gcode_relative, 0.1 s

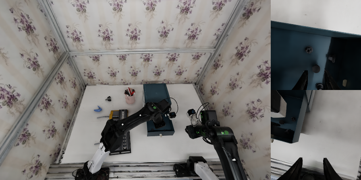R 177 -295 200, 47 9 -88, 21 -98 1, 39. L 257 -143 121, 7 -34 -94, -99 -16 -1, 28. Camera -114 34 904, 66 -2 -75, -5 -100 -2

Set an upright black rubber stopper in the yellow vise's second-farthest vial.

T1 G91 G1 X0.0 Y0.0 Z0.0 A0.0 B0.0 C0.0 S40.5
T2 G91 G1 X-0.3 Y1.6 Z-10.6 A1.3 B0.6 C0.0 S28.7
